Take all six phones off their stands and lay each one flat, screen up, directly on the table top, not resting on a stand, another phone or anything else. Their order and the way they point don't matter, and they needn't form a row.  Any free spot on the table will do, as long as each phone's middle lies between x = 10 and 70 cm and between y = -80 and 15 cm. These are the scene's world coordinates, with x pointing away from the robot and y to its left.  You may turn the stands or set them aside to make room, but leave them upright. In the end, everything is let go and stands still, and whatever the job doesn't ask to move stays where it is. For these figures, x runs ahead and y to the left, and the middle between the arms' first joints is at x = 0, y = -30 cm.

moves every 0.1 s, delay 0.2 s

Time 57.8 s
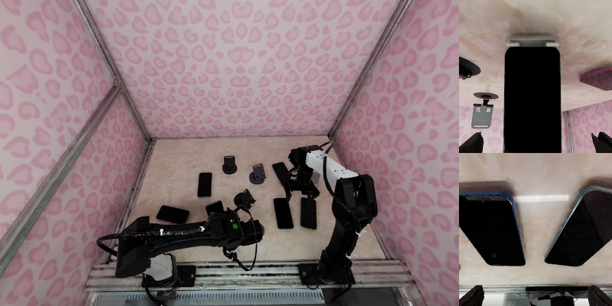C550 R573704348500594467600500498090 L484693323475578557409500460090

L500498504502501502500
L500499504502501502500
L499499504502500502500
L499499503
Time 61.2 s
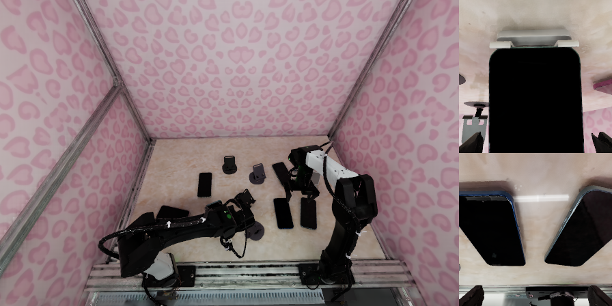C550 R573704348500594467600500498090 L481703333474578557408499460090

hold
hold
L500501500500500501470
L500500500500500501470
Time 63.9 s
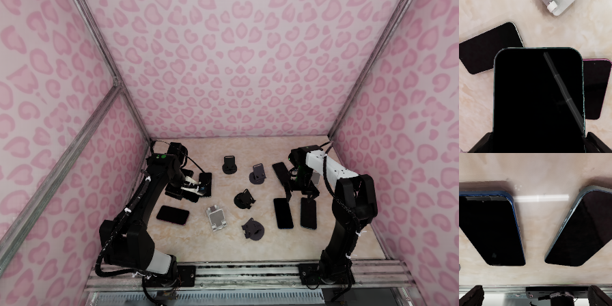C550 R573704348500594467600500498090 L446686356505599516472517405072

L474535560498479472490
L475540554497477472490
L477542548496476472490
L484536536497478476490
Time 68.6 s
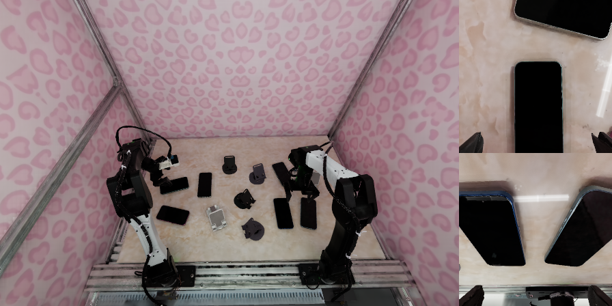C550 R573704348500594467600500498090 L423702382543589511528499404090

hold
hold
hold
hold
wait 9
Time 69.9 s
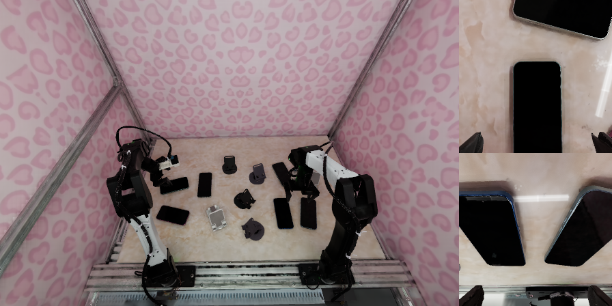C550 R573704348500594467600500498090 L423702381543589511528498404090

hold
hold
hold
hold
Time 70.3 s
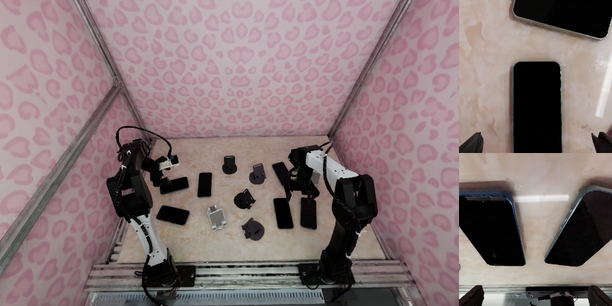C550 R573704348500594467600500498090 L423702381543589511528498404090

done
